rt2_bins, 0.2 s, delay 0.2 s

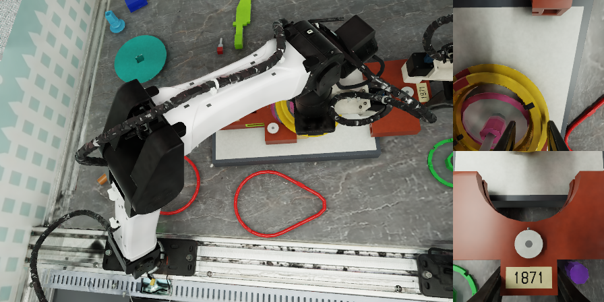R 332 -236 57, -2 52 -86, 100 6 1, 50. L 267 -27 80, 3 -8 -100, -100 -6 -3, 29. Camera -1 3 712, 31 21 -93, 7 -98 -20

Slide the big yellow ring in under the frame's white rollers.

0 128 128 128 128 128 128 227 128 128 128 128 128 128 175
